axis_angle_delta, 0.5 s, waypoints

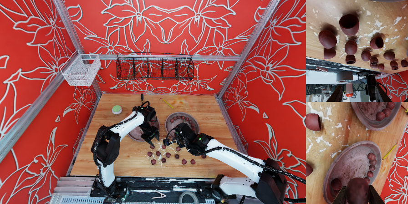R 275 -94 135, 61 19 -77, 74 21 64, 29. L 233 45 116, -35 -44 -82, 68 -73 10, 47. Camera -92 60 861, 66 0 -75, 1 -100 1

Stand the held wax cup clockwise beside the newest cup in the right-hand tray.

right position: 3.6 -4.2 -4.0; rotation: 0.01 0.83 -0.55 24.7; gripper: 2.3
left position: 2.0 2.0 -3.1; rotation: 0.64 -0.69 0.34 14.5; gripper: 4.7
